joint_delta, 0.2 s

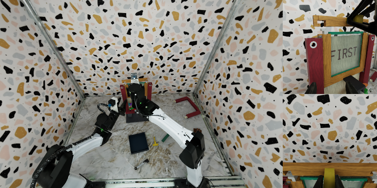R joints 43 112 112 -7 38 3, 484 12 407, 99 10 -9, 10 -100 2, 16. L joints -27 90 46 56 -2 0, 426 96 312, 88 -42 21, -43 -90 2, 40. Camera -43 -27 865, 68 0 -73, -2 -100 -2

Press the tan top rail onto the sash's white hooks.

R497501520466494521485
